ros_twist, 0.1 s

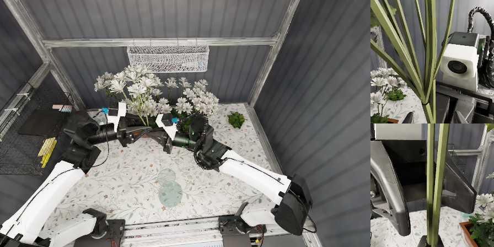R 238 67 379, 24 97 0, 97 -24 3, 4. L 239 70 428, 20 -98 6, -98 -20 1, 34. Camera -123 -39 880, 63 -3 -78, -3 -100 2

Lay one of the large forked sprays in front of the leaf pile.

right_twist: {linear: {x: 0.007, y: -0.113, z: -0.016}, angular: {x: -0.08, y: -0.02, z: -0.49}}
right_gripper: {position: 0.003}
left_twist: {linear: {x: -0.007, y: 0.107, z: -0.033}, angular: {x: 0.12, y: 0.04, z: 0.60}}
left_gripper: {position: 0.034}
